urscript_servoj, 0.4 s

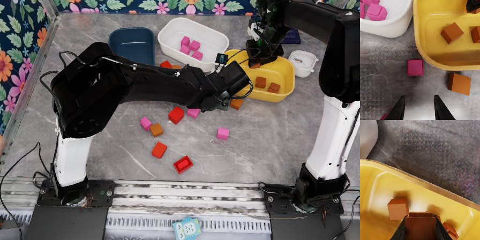R joints 12 118 94 -54 -1 0, 430 -215 70, 18 6 -98, 20 -98 -2, 31. L joints -60 115 78 -21 -27 -38, 302 -74 67, 61 -18 -77, -27 -96 1, 40. Camera -133 20 693, 48 2 -88, 3 -100 0
servoj([0.2052, 2.0635, 1.6393, -0.9432, -0.0194, 0.0049]) # right
rq_move(172) # right
servoj([-1.0441, 2.0121, 1.3546, -0.3739, -0.4655, -0.6659]) # left
rq_move(148) # left

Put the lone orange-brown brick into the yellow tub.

servoj([0.1959, 2.1095, 1.5834, -0.8589, -0.0047, 0.0158]) # right
rq_move(205) # right
servoj([-1.0430, 2.0041, 1.3484, -0.3805, -0.4863, -0.6743]) # left
rq_move(149) # left
